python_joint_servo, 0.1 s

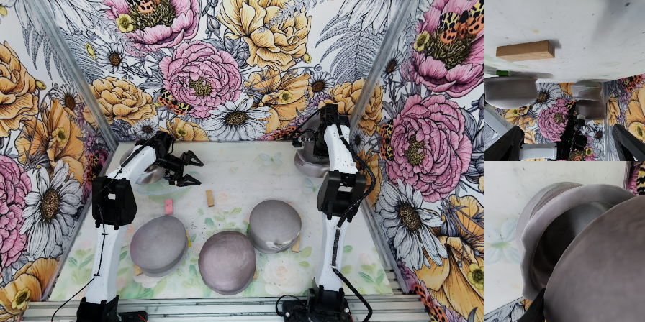R joints -11 137 139 -70 7 -87, 531 -429 152, 35 -18 -92, 89 -23 38, 43. L joints -11 146 132 -64 57 -104, 486 65 105, -6 -84 -54, 100 -6 -1, 93. Camera -121 -67 862, 66 -4 -75, -6 -100 0
right.servo_j([-0.198, 2.391, 2.429, -1.223, 0.114, -1.521])
right.gripper.move(0.043)
left.servo_j([-0.192, 2.554, 2.295, -1.121, 0.992, -1.812])
left.gripper.move(0.093)

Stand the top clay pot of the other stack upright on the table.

right.servo_j([-0.200, 2.330, 2.428, -1.228, 0.111, -1.527])
right.gripper.move(0.039)
